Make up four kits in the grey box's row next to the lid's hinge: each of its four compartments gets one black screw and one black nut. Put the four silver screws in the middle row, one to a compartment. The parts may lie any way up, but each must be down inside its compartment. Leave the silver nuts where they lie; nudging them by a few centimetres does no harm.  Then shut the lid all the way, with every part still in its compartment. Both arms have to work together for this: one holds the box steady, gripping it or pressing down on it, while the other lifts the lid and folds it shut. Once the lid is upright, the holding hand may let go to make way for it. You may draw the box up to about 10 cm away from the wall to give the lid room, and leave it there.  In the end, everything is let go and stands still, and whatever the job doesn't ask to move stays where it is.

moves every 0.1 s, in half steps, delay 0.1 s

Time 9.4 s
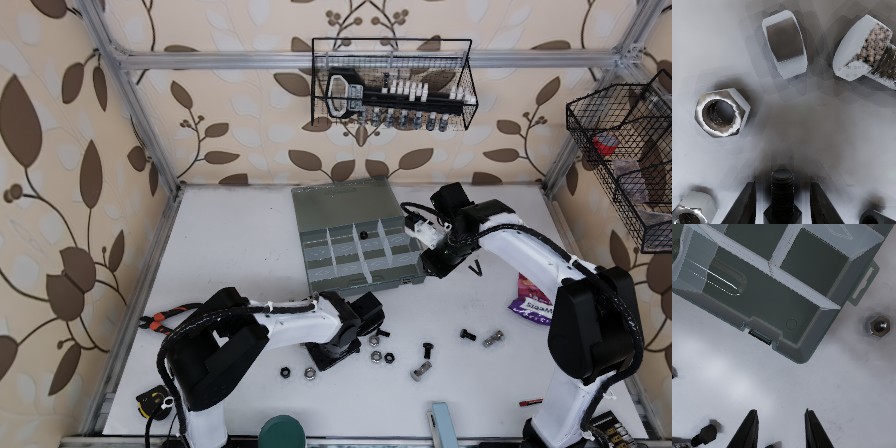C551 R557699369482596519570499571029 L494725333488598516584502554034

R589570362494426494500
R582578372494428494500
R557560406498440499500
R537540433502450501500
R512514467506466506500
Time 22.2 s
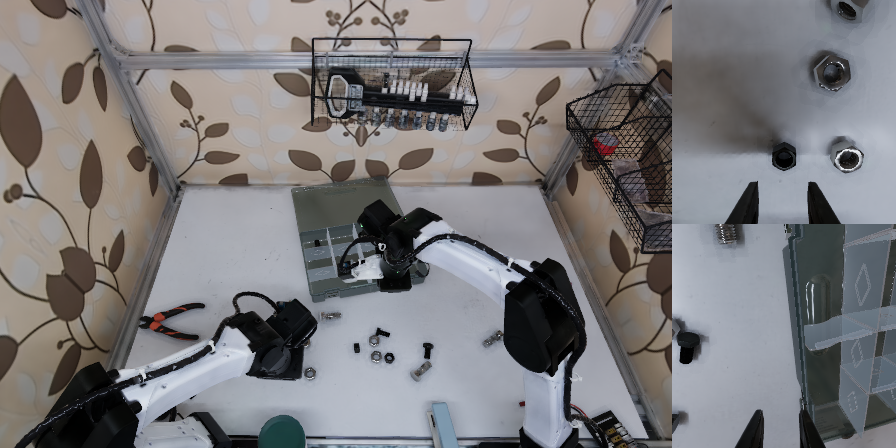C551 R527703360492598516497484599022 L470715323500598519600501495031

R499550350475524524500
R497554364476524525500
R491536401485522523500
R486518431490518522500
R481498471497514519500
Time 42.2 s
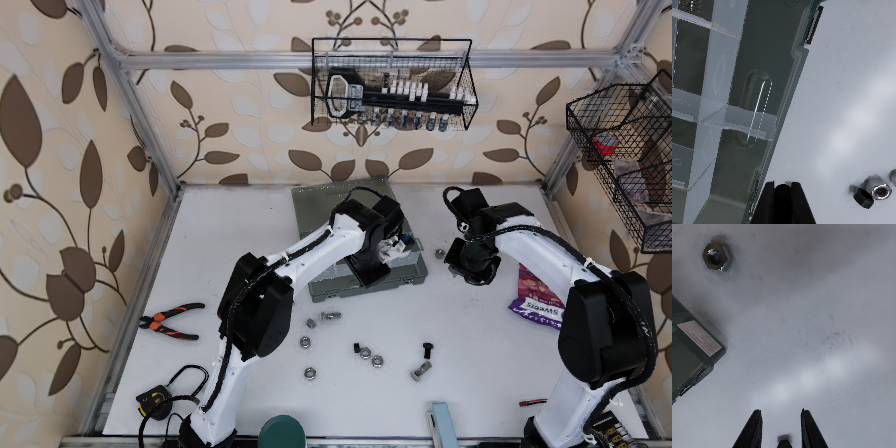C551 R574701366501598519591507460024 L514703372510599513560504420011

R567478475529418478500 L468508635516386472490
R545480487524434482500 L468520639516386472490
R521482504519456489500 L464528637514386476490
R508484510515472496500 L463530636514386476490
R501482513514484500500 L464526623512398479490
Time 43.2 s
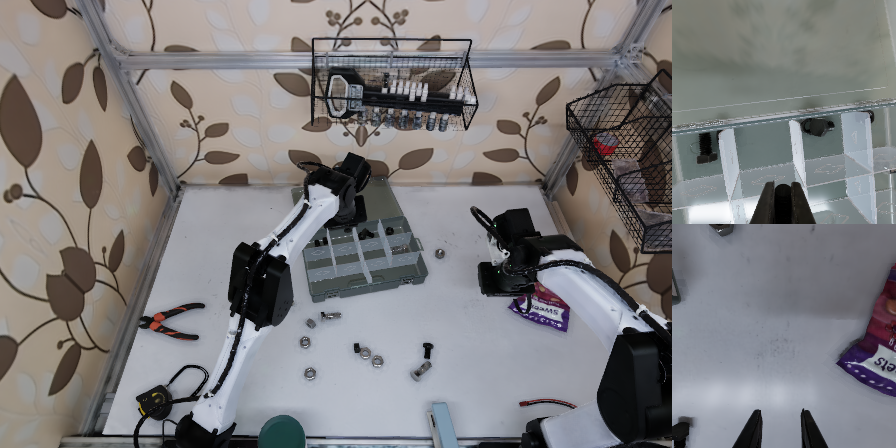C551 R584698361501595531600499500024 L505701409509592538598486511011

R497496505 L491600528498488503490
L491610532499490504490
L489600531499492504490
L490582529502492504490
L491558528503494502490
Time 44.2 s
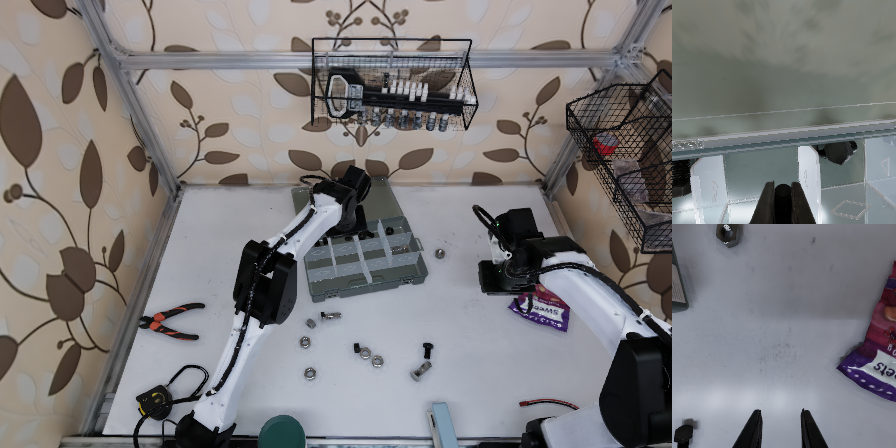C551 R584698362500594533600500500024 L505713412507592538598487513011

L488540511499494504490
L492526509
L496510507
L501490506
L504482505
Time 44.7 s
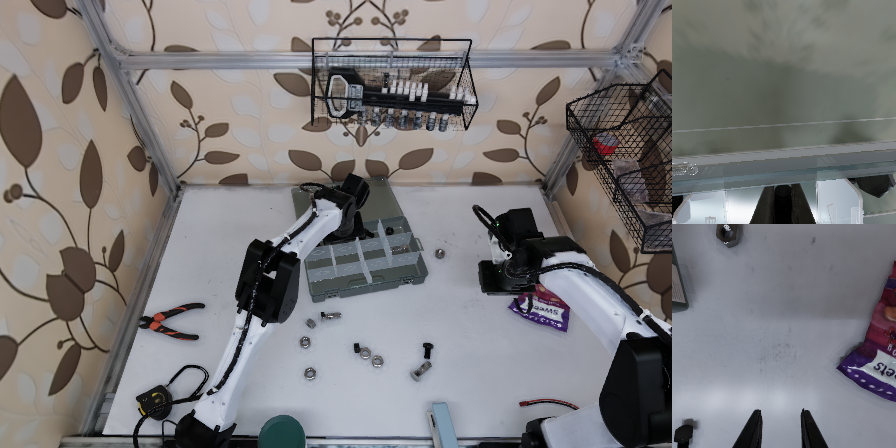C551 R584698362500594533600500500024 L503720413504593536598490516011

L505484503
L505486503
L503486502
L503490499
L501496496
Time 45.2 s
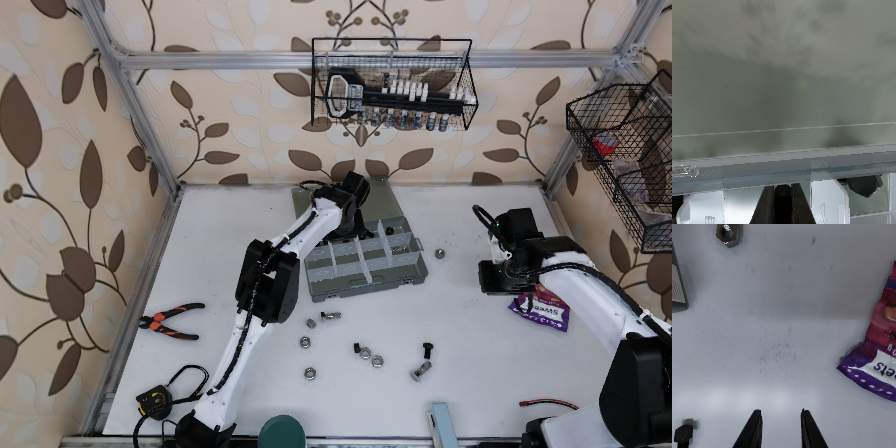C551 R584698362500594533600500500024 L503718414505592538598488516011

L501498496
L501498496
L501498496
L501498496
L501498496
L501498496
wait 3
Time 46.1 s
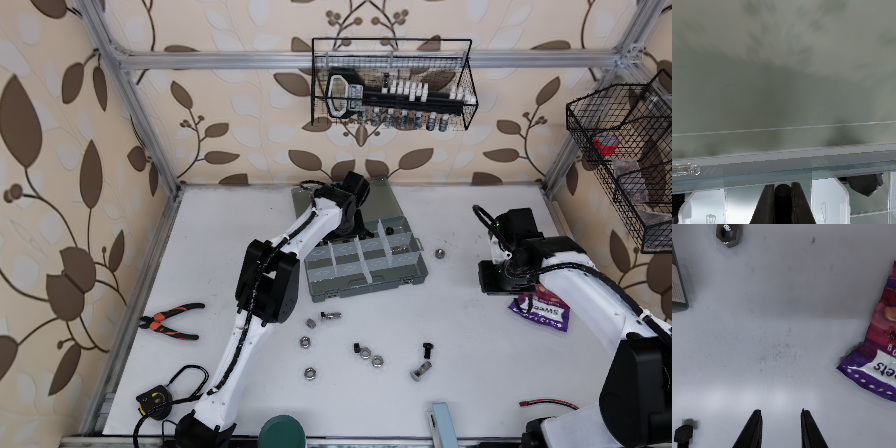C551 R584698362500594533600500500024 L503719414504593538598489516011

R491502489497508501513 L500498500500500500514
R480504480497514501513 L500498500500500500509
R453508455494532501508 L501484498500500500507
R430510432493546503500 L499472497
R410512411492566504500 L499430483500510500500
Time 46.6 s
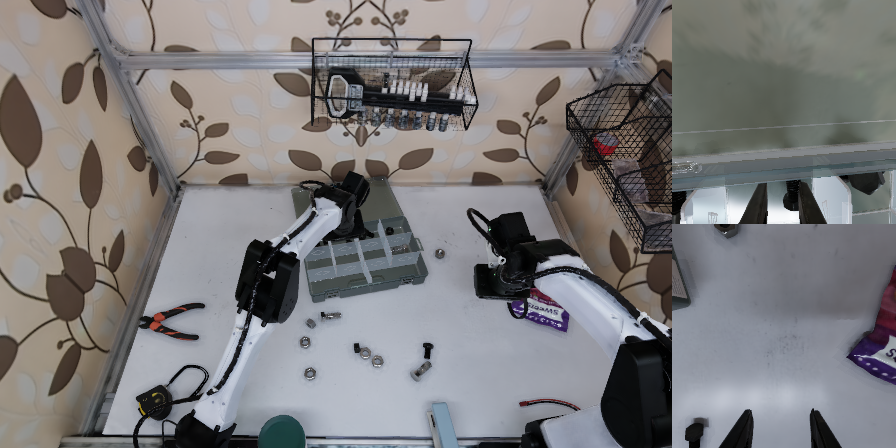C551 R577699356502595530600501491036 L503717413504593537598489516020

R406516399491584503500 L497398469502518501500
R404534391489598502500 L493380438499542504500
R407550388488606499500 L491372415498562506500
R419568394487604498500 L489418390494586513500
R428572402489602498500 L493468377492602516500
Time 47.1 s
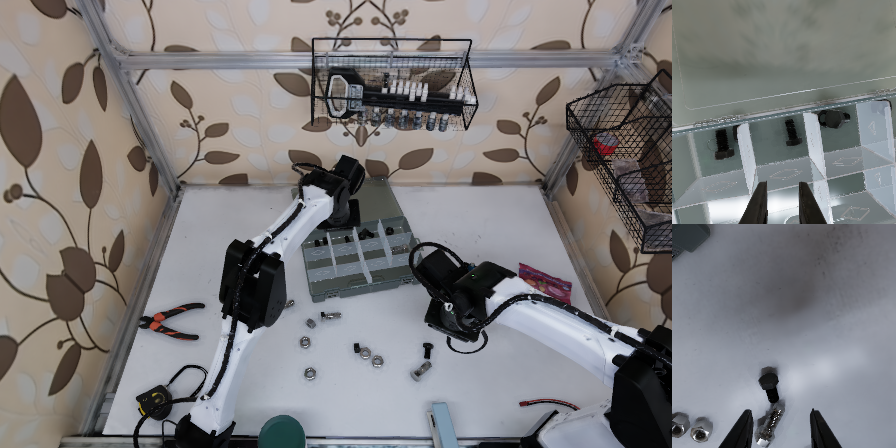C551 R552706336509598519586502449036 L500695403510592537600492495020

R452556427495584497500 L495514370488614518500
R466540446498568496500 L504530375490620515500
R487522470498546496500 L511528382495624511500
R497512483498528496500 L513522383497626508500
R501504491498514496500 L513536386499624504500
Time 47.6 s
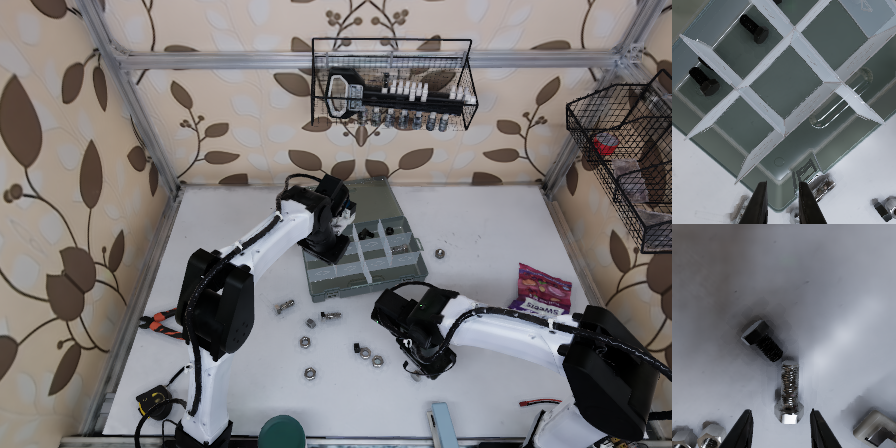C551 R545714326515598512561501421036 L495699376516597517575499434020

R503502492499506494500 L510558387499620504500
R502502494499502494500 L509576403498604503500
R503502495499500494500 L513580422499588502500
R503502495497498493500 L518558459502562497500
R505500496 L519538482504540493500
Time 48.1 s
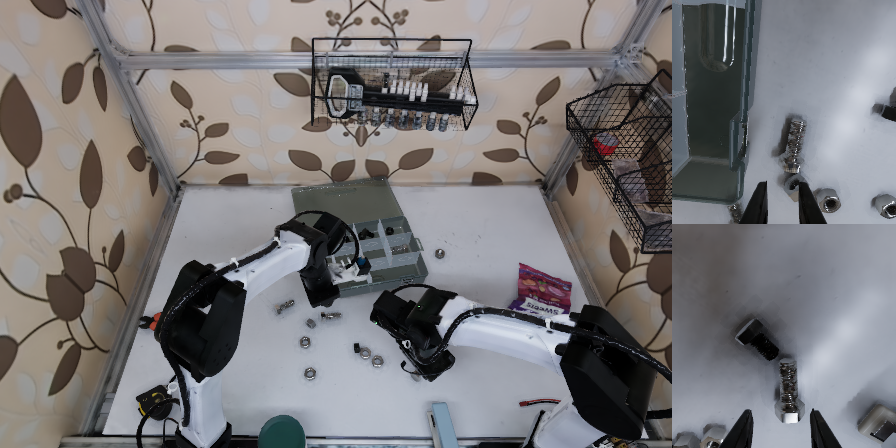C551 R545714325516598511558500419036 L493712357514599502527498404020

R503498499 L520516499504522491500
R502496501 L518510498501514491500
R502496501 L516510494498510492500
L514510490497508493500
L512510489494506494500
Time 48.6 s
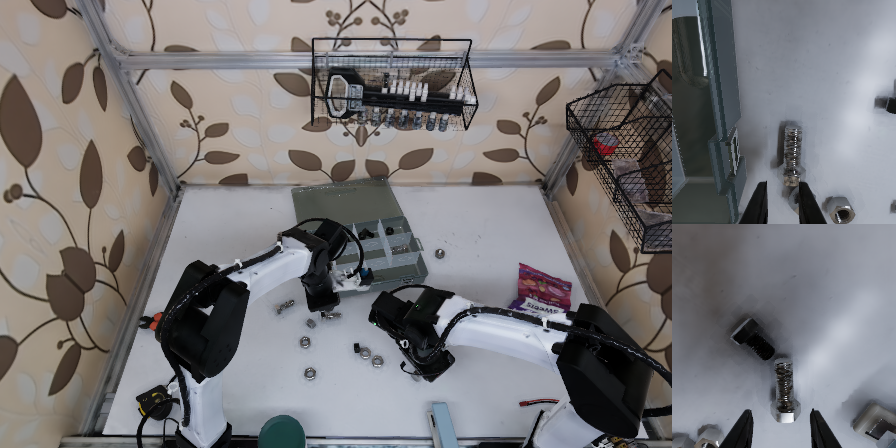C551 R545714325517598510559498419036 L494713358517599504519501402020

L511510488494506494500
L508510488496504495500
L507510490
L503506495
L504500501
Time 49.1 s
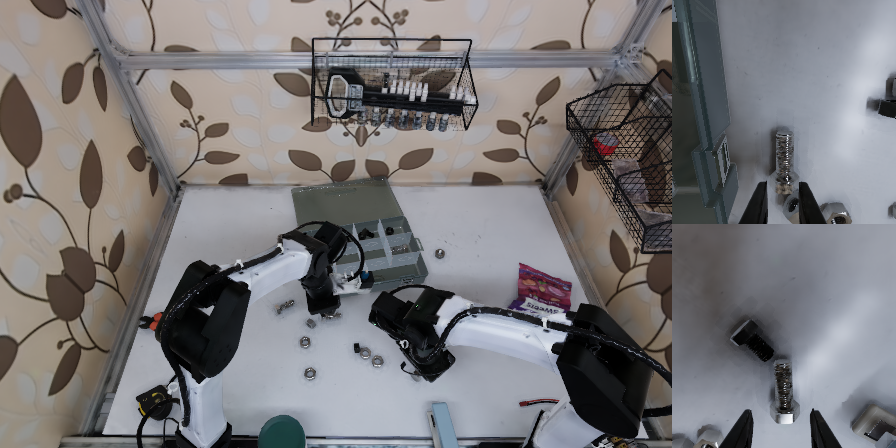C551 R545714325518598511559498419036 L495714357519598502517499401020

hold
hold
hold
L499514502499500502508
L500528500499502502508
L500548500499502502505
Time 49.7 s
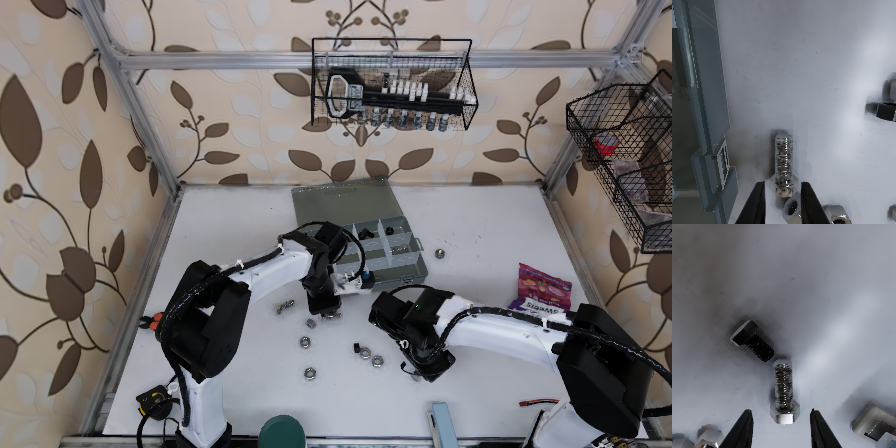C551 R545714325518598511559498419036 L496714357520598503517500401027

L498566496
L498566496
L500552500
L502530504
L502518504
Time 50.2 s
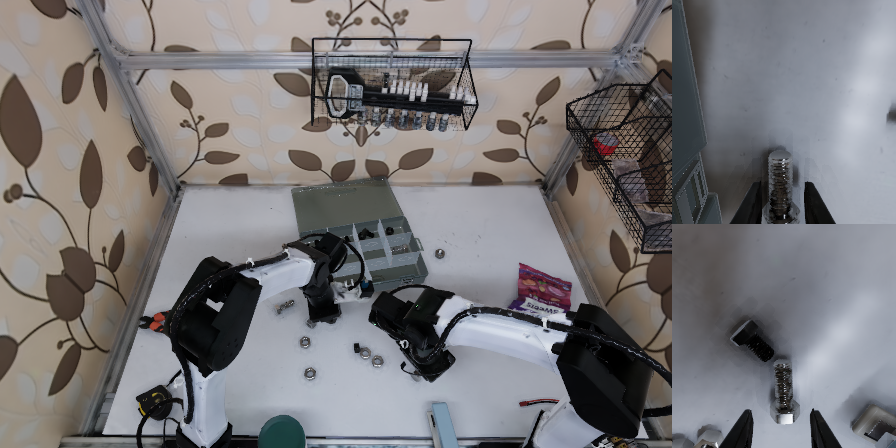C551 R545714325518598511559498419036 L495723357520598502516499401027

L499514502
L497514498
L496516495
L496514495
L496510495
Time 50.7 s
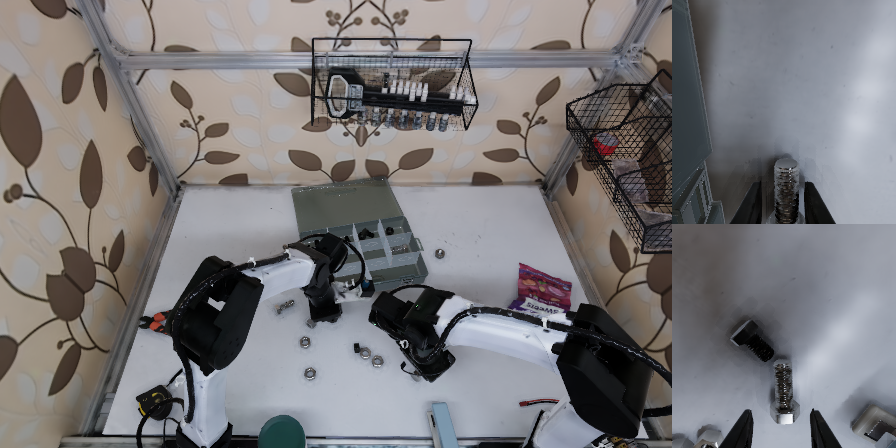C551 R545714325518598511559498419036 L496724357520598502516499401027

L498504499
hold
hold
R503514502502498501500 L499500502500500500472
R508528506502496501500 L499500502500500500472
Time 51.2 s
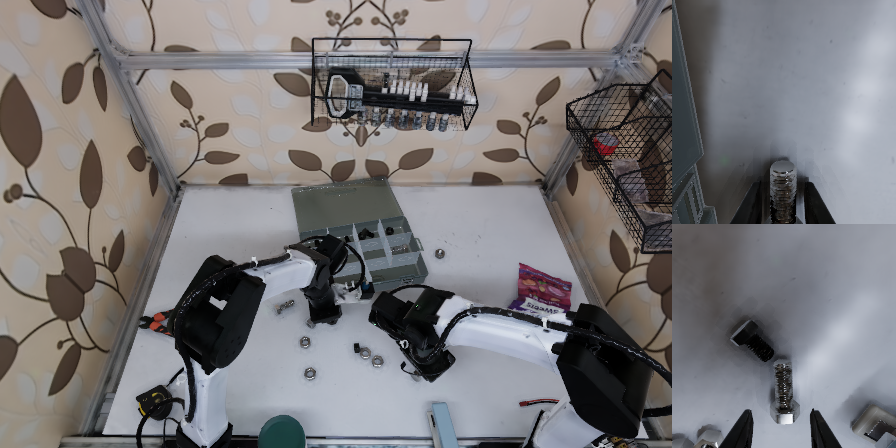C551 R545714325517598511559498419036 L496725357520598502516498401015

R512548508500494500500 L497500501500500500485
R513560509500494500500 L497500501500500500485
R508556510 L497478501500500500485
R506550509 L497454501
R502532508 L498410503
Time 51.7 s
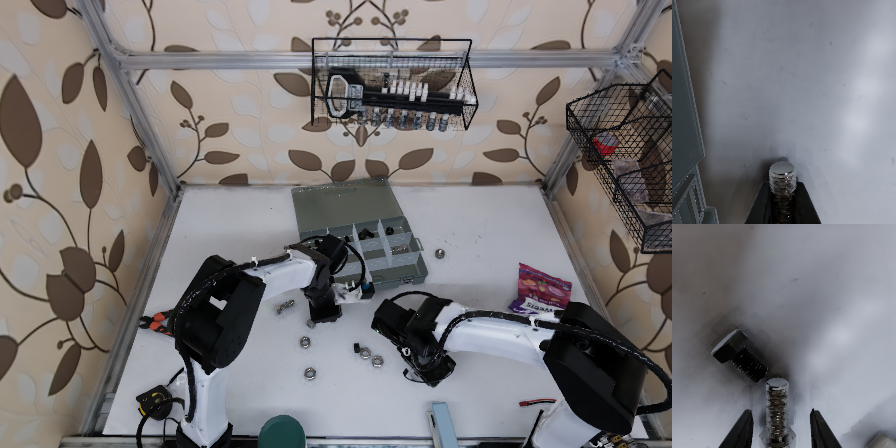C551 R546722325517598511563498422036 L495725356519598500516498401015

R502520508 L504368512
R506514506 L513356549510498499490
R508514503 L518366574513496502490
R511514502 L519412606513494509490
R511514502 L518464625511492517490
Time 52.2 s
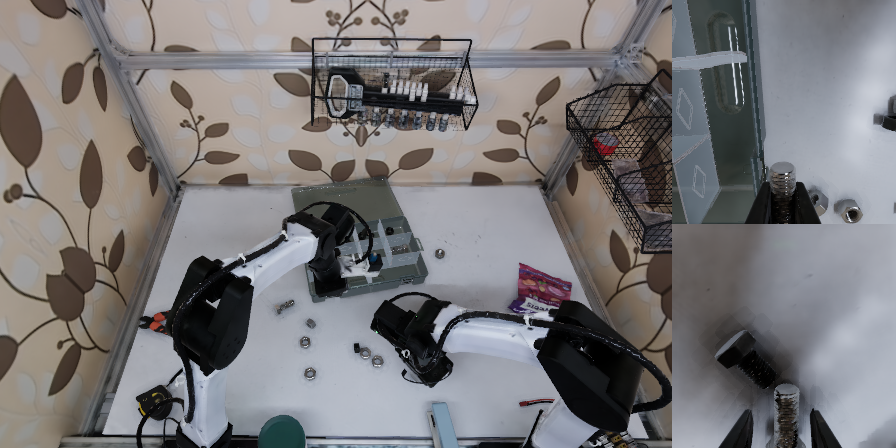C551 R545723326515598512563500423036 L502702369521597509516505401015

R510512499 L513506629508492520490
R506506499 L504512628508490520490
L497520602509492516490
L494528578507494512490
L487546537502496508490
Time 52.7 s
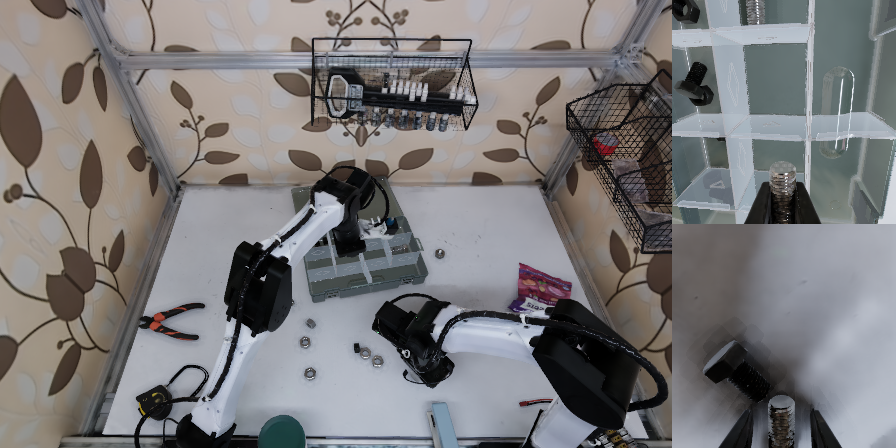C551 R547724326517598512563499422036 L508708393512598516518513403015

L487554520500496507490
L487542516
L493528522507496500490
L496512524508496498490
L496502521508496498490
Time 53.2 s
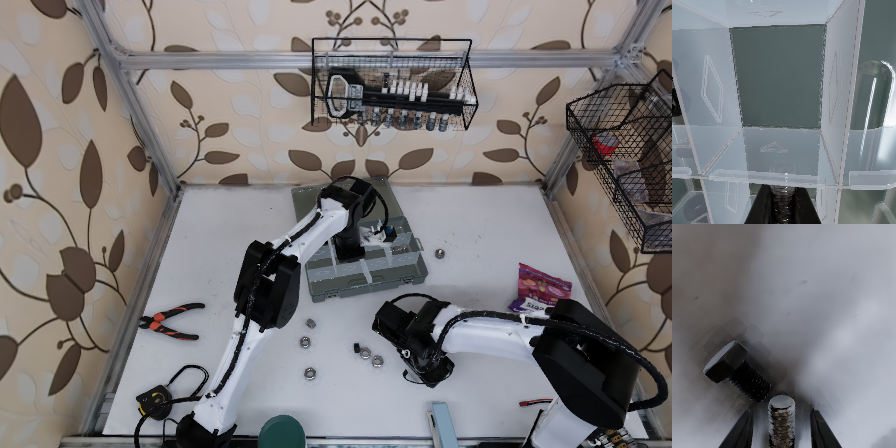C551 R547724326517598512563499422036 L507718393508599512518511402015

L496492521508496498490
L493492517507496497490
L493494514506496499490
L493492514
L493488514506496499490
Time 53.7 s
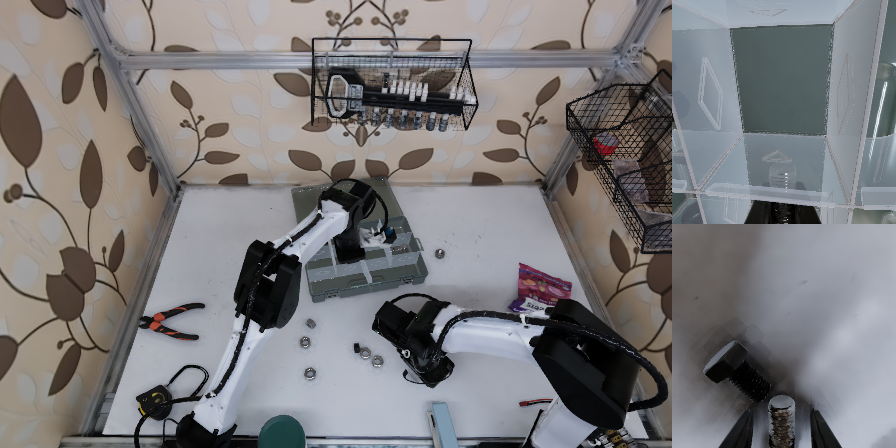C551 R547724326517598512563499422036 L507719394509599514518512402015

L494488513
L498488511
L501488506
L503490502
L503490502
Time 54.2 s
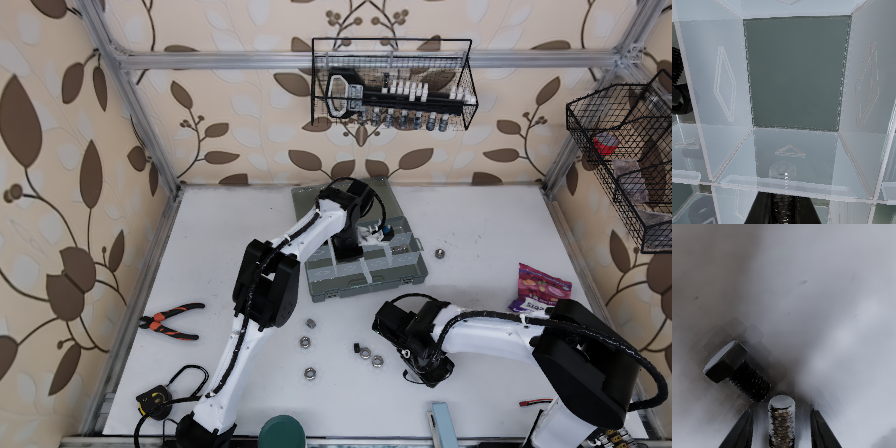C551 R547724326517598512563499422036 L506719396508598515519513403015

L503490502
L504490501
L503490502
L503490502
L503490502
L503492499
L501494498
L501496498
L501496498
L501496498
L501496498
L501496498
L501496498
R502500501500500500463 L500496500500500500514
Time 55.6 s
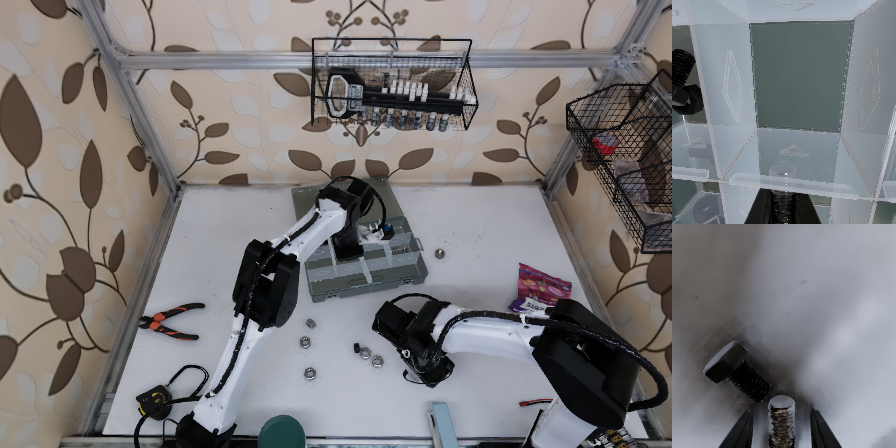C551 R547724326517598512563499422036 L506718396509598516520514403015

R500500500500500500463 L498498499500500500509
R500500500500500500485 L498498499498500499507
R500500500500500500486
R500500500500500500486 L499508497
L501508496
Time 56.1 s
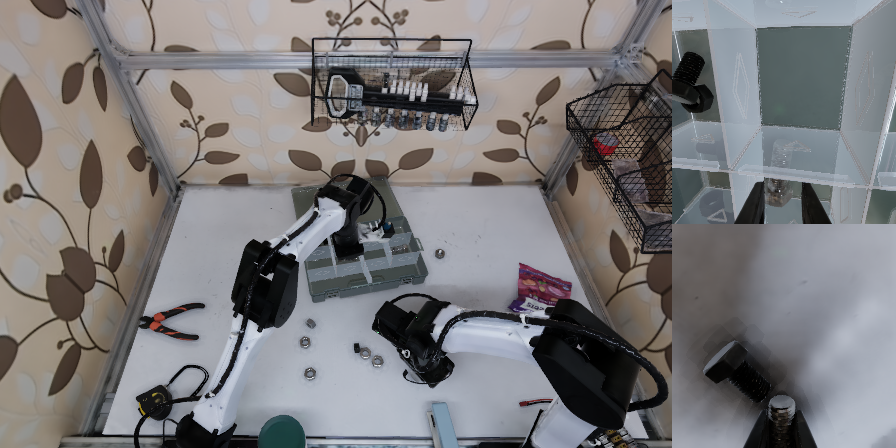C551 R547724326517598512563499422015 L507716396509598517520515403024

L501508496
L499498494
L500486493
R501478503 L486452481
R501456503 L473420468496496499500
R492418526502504504490 L442404442492488497500
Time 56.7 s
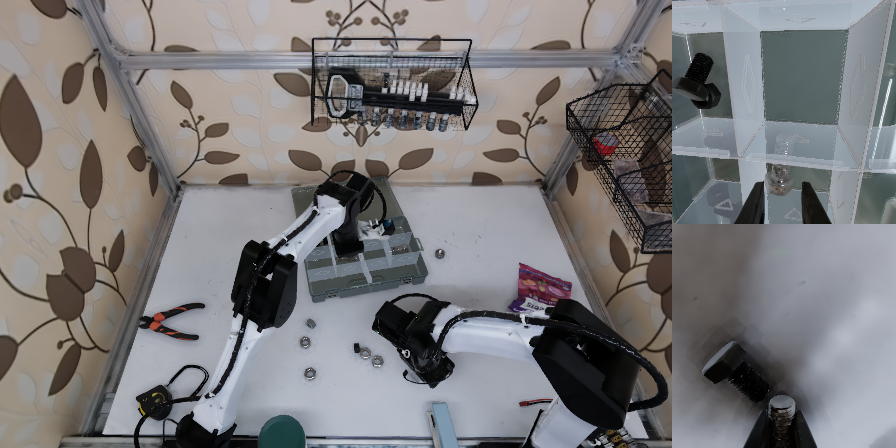C551 R548724325518598510562496422015 L506711395509598517520515403024

R477382552507508512490 L417396423491478492500
R464384594509514518490 L386434405487470491500
R463404614509516518490 L374476400483464489500
R460446629507520519490 L378524405484462487500
R454482638504520519490 L389548414486462486500
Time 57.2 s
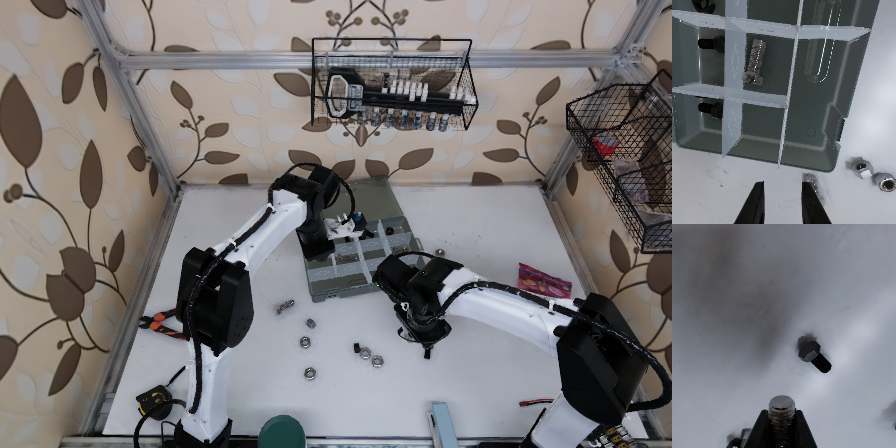C551 R542705345510598517552509415015 L484696376511599511538507408024

R445498644505522525490 L410568433491466484500
R439496654509522530490 L428576450496472485500
R432488661514524533490 L461578476501482488500
R428484666516524534490 L484574494504490491500
R429486657515524532490 L503556509507496493500
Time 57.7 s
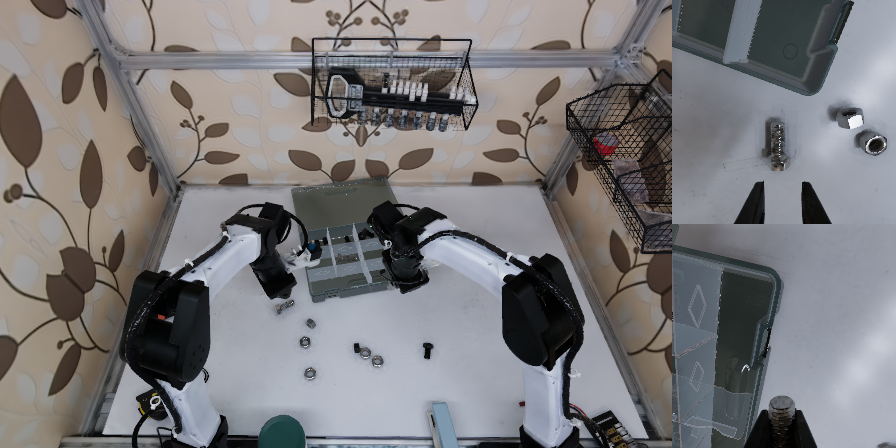C551 R533706376501598520535519408015 L468709363514599507553498415024

R435490644513524530490 L505544511506498494500
R449510610508520524490 L503532509503498495500
R460528582504516522490 L501526506
R472544546502508516490 L500524500
R475548527501504513490 L496524495
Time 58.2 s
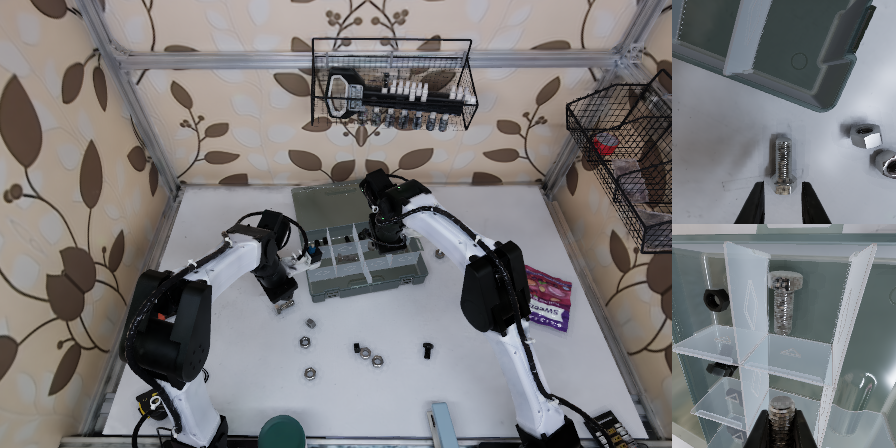C551 R527711398494597525521526406015 L469711365516598512554501416024

R476534522504502512490 L496524492494498498500
R473526523507500512490 L496526492493498500500
R476516522507500512490 L497522493
R478510519506500509490 L499518494
R480506516506500509490 L499512494
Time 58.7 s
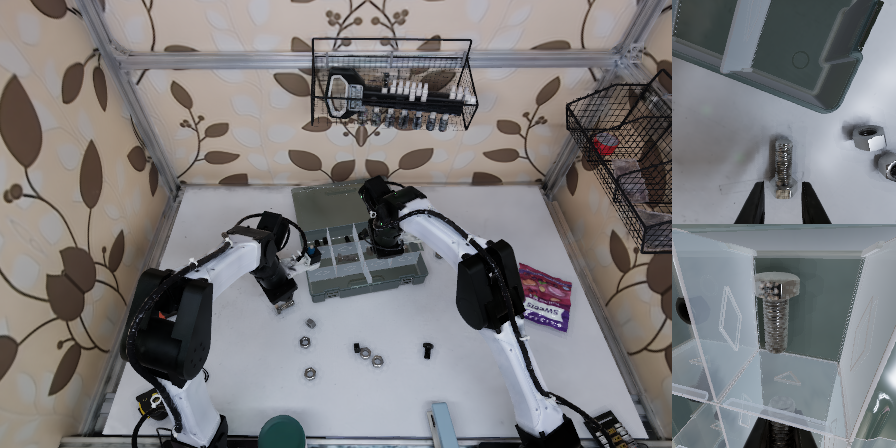C551 R526716399493597525520526405015 L469714365517598510554499416024

R480504516506500509490 L499506497
R481502514506500509490
R481500514506500509490
R484500513504500508490
R487500508
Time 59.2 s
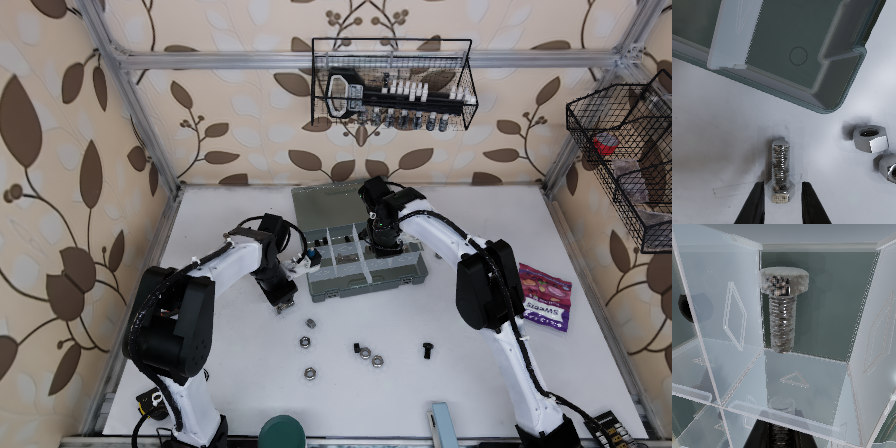C551 R525716400491596527519528406015 L469715364517598509554498416024

R492502504
R493498503
R496494502
R499494502
R499494502
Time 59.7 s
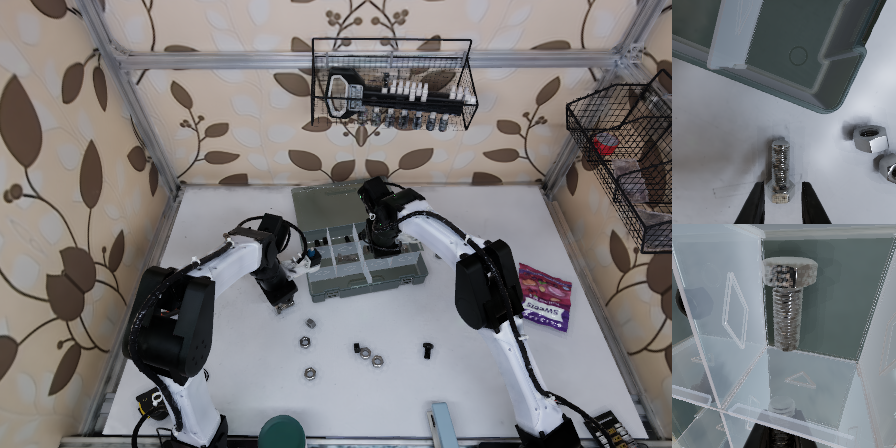C551 R524717400490596527518528406015 L469715364517598509554498416024

R499494502
R499494502
R501494503
R499496502
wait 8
R503502499498500499514 L496512499500500500513
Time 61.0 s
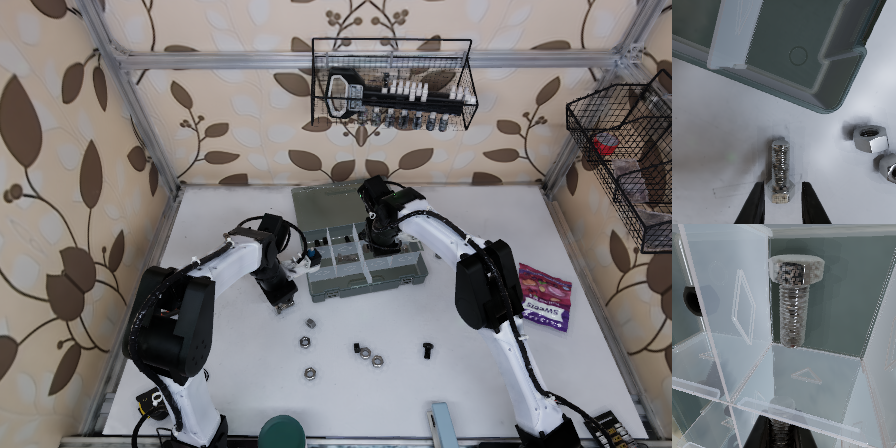C551 R523716401489596527518529406015 L469715364517598509554498416024

R503502499498500499509 L493526500501500498513
R502490497498500499507 L491546499501500498508
R503480492 L492562494
R510444478498492496500 L497558493
R517412461497486493500 L501544498
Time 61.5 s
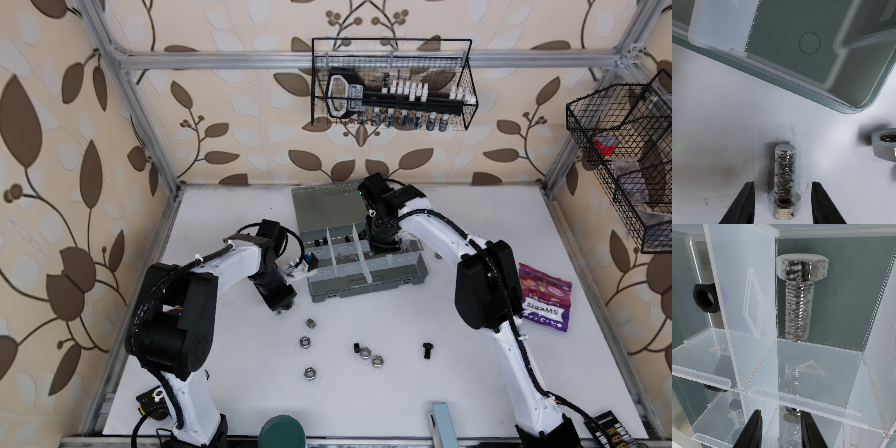C551 R523713401489595528518529406024 L467722363516598507556497417036

R530396422497468486500 L503522502506504499500
R542374393501452484500 L503512502506504499500
R554394361503432478500 L501508498
R553430343502418475500 L501508496
R554482339501410469500 L500508493
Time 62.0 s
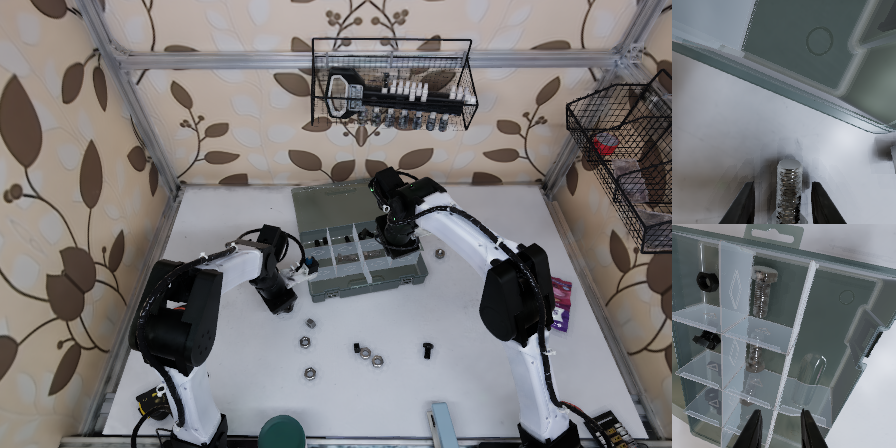C551 R532698380493597521546522414024 L467724365517598510556499417036

R552512345504406469500 L501508491
R551538354505404470500 L500506493
R552552360509404472500 L501502496
R547558375511408476500
R543562385510414478500
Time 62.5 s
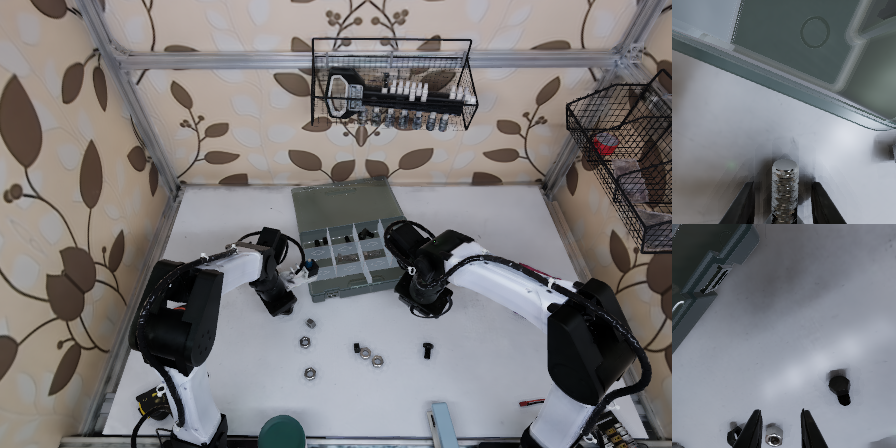C551 R545707345502599513588504453024 L467725364517598509555499417036

R529544421513432484500
R520530448512448489500
R507510483512468496500
R504502498510482499500
R502496504509490501500
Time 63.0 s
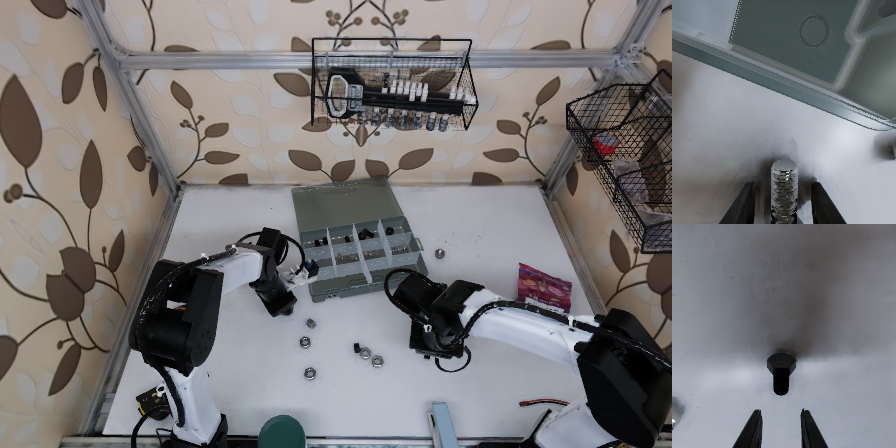C551 R549714333505599516598498481024 L467725364517598509555499416036

R504496501507492500500
R506496499507494500500
R507498497504496501500
R505498496
hold
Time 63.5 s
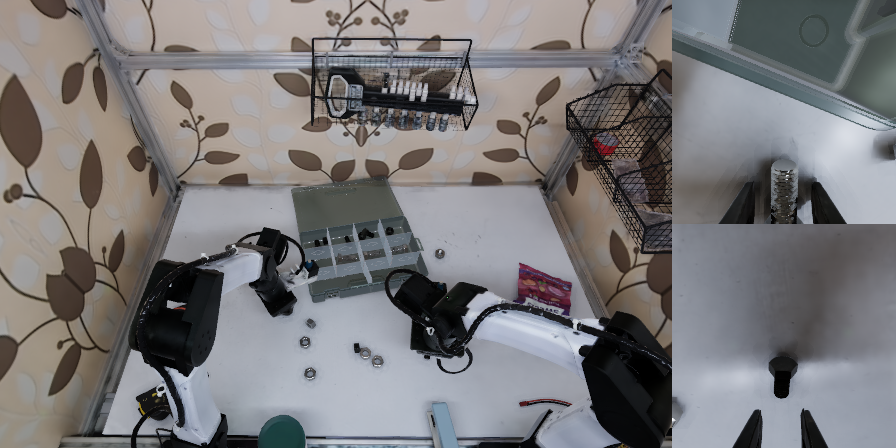C551 R549714334504598518599499484024 L467725364517598509555499416036

hold
hold
hold
hold
hold
hold
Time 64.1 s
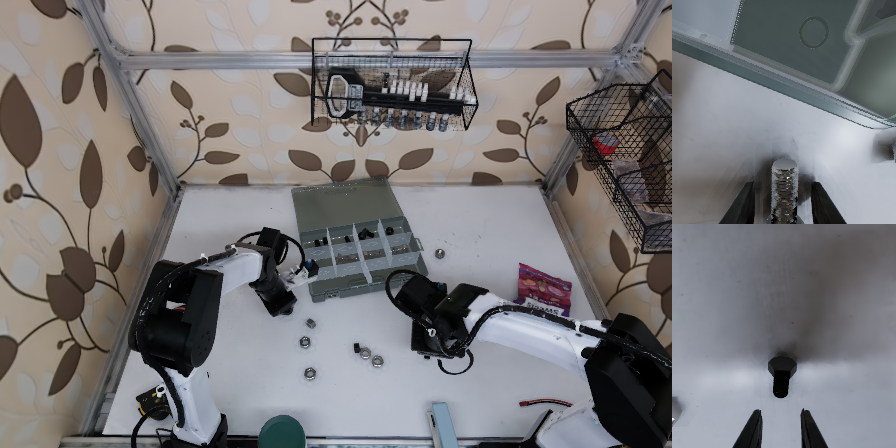C551 R549714333504598519599499484024 L467725364517598510555499416036

hold
R500514500500504500510 L500500500500500500463
R497528501500508500510 L500500500500500500463
R497544501500510500506 L500502500499500502484
R496558502500512500500 L499508494496500502486
R498556503498510499500 L498482499496500502485
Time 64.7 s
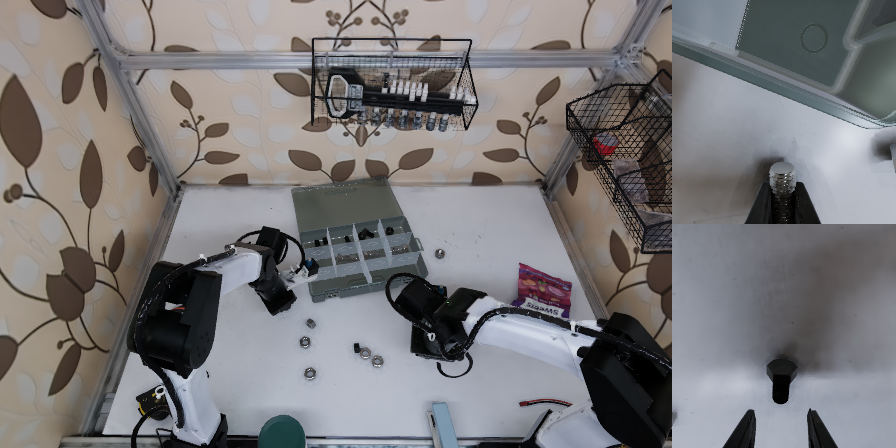C551 R550719333504598519598499482033 L467724364517598511555500416015

R497546505500508500500 L499458502496502502485
R494526508502506501500 L519418529497510508490
R494514508 L540380560502520511490
R497510505 L568390593502534518490
R499510502 L580430596492546526490
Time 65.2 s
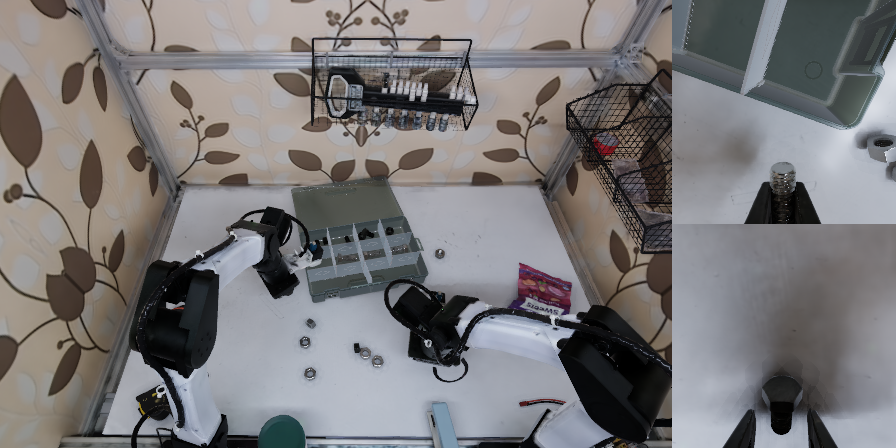C551 R549723333504598520598500481033 L473706375516598514549505413015

R500512500 L574506580481548536490
R501512498 L561550567478548541490
R503508499 L533570537480536534490
L514570522485526526490
L494552498490516519490
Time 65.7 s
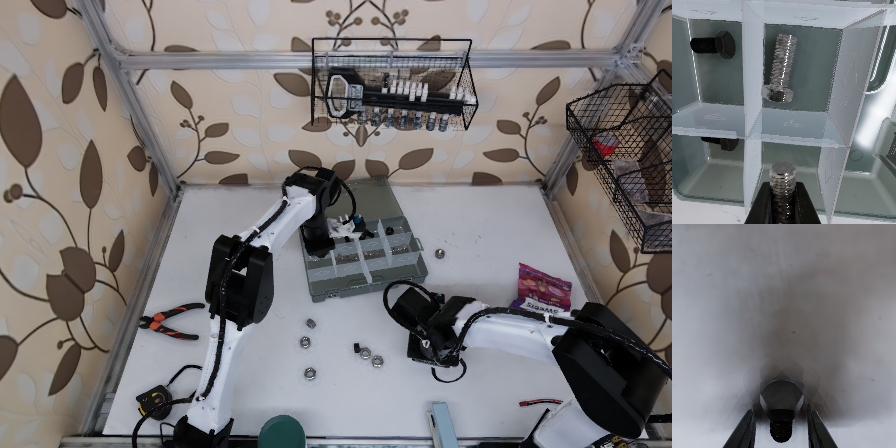C551 R549724333505598519598499479033 L489712392503600506523505403015

L489536498495510511490
L494520501500506507490
L496516502499504504490
L498510503
L499508504
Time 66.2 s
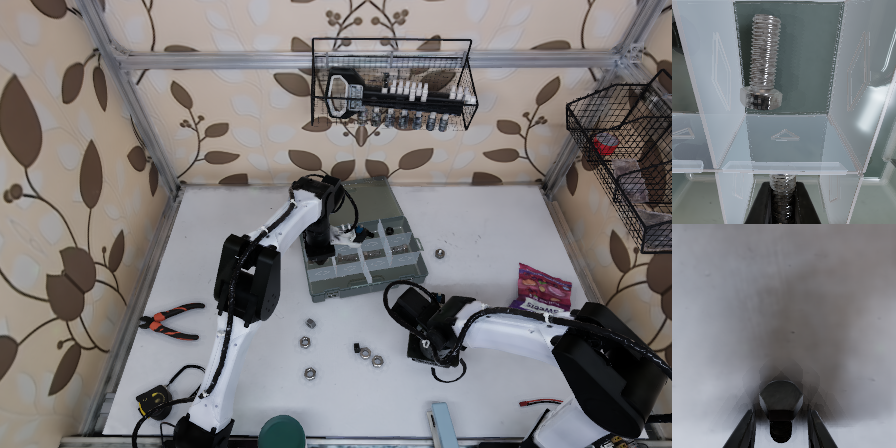C551 R549724333505598519598499479033 L488716391499600502520502402015

L499508504
L499508504
L499508504
L501508506
L502508504
L502504504
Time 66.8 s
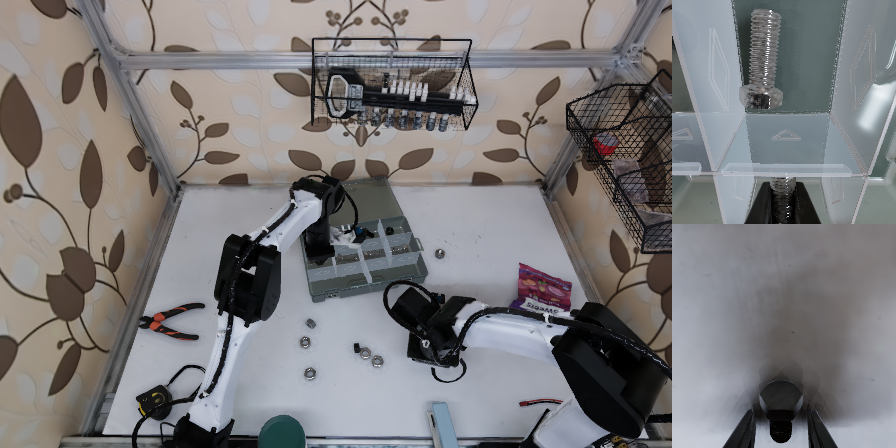C551 R549724333505598519598499479033 L487717391498600502519502402015

L502498504
L502494504
L503494502
L502496501
hold
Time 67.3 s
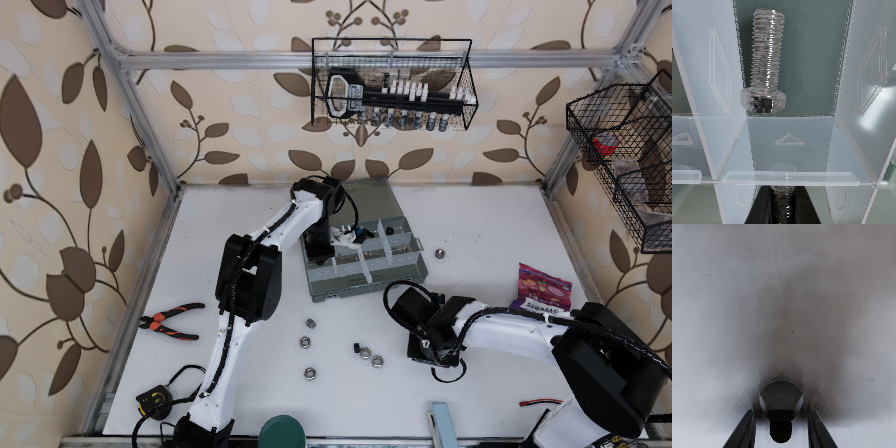C551 R549724333505598519598499479033 L487717392498600503519503402015

hold
R497500501500500500467 L503498499500500500514
R497500501500500500467 L503498499500500500509
R499500502500500500487 L501498498500500500507
R499500502500500500488 L498502496
R499500502500500500488 L496504495
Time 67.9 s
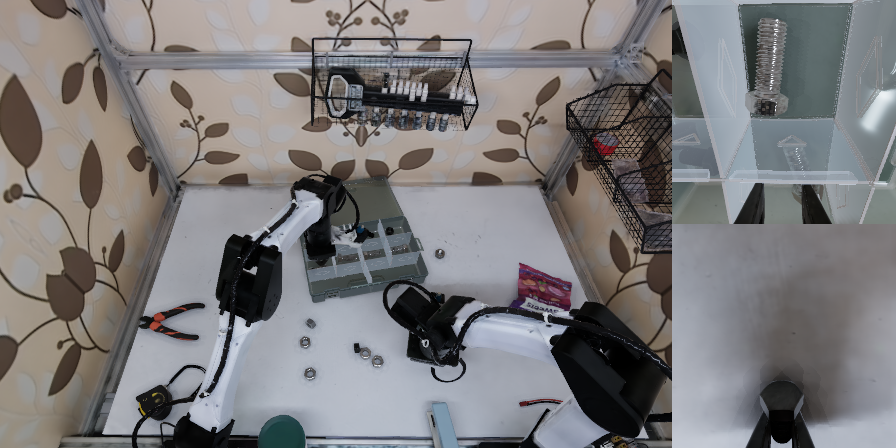C551 R549724333505598519598499479013 L488716392499600504519504402024

R499500502500500500488 L496504495
L498504496
L496504495
L496504495
R497476515502506504490 L498490496
R495452533503512507490 L498474499
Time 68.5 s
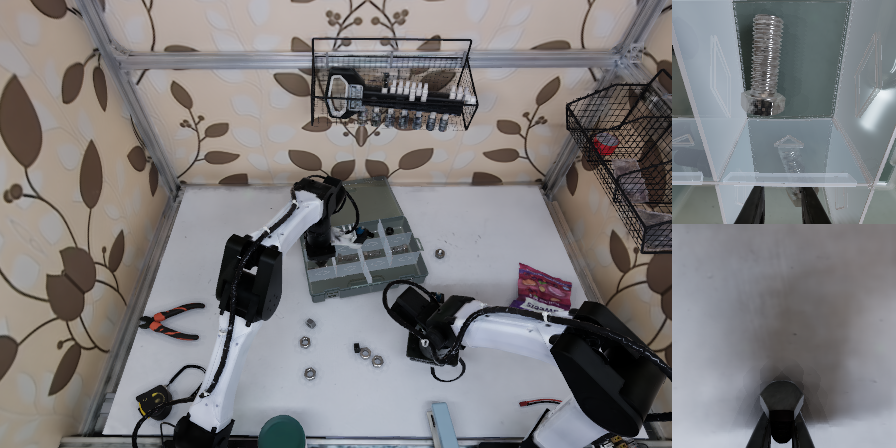C551 R549724334505598519598499479013 L488717392498600503519503402024

R487414570504526515490 L506432484501502498500
R486388601503540521490 L512396472502502494500
R485400627501552527490 L528382429500508486500
R485428634499560531490 L542370396502512475500
R486474633495564533490 L560402360502518465500
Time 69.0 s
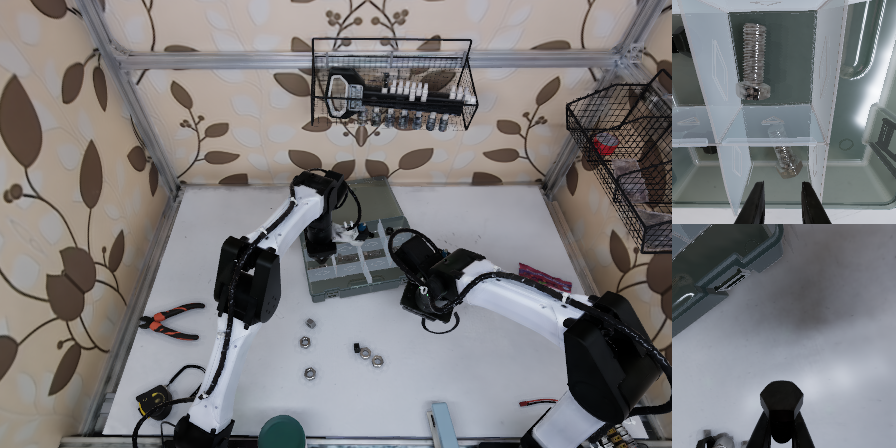C551 R544704359496596528588516456013 L489705384500600502516501401024

R481498634494566534490 L572446348502520458500
R474504644499566538490 L581510349502520453500
R469500652502568540490 L589548362503518449500
R468494656506570542490 L593560382505516448500
R469490659506570542490 L598552399509514446500
